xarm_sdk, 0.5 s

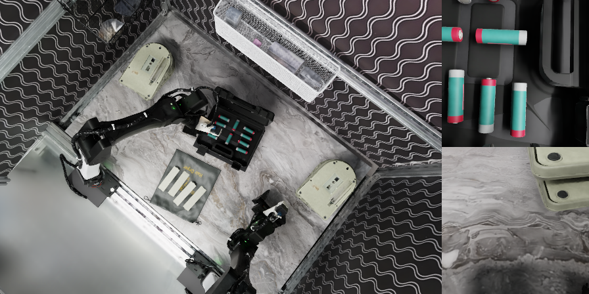R 384 -323 35, 87 -7 -50, -13 -99 -10, 93. L 427 72 70, 15 -48 -86, -96 -27 -1, 24. Camera 309 -103 1096, 10 8 -99, 64 -77 0
right.set_servo_cartesian([384.2, -323.4, 35.5, -168.3, -59.6, -17.9])
right.set_gripper_position(850)
left.set_servo_cartesian([426.6, 71.6, 69.6, -179.1, -30.3, -74.8])
left.set_gripper_position(216)

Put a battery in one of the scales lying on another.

right.set_servo_cartesian([384.3, -323.4, 35.7, -168.3, -59.7, -18.0])
left.set_servo_cartesian([429.1, 61.2, 56.0, -179.3, -30.3, -76.2])
left.set_gripper_position(223)
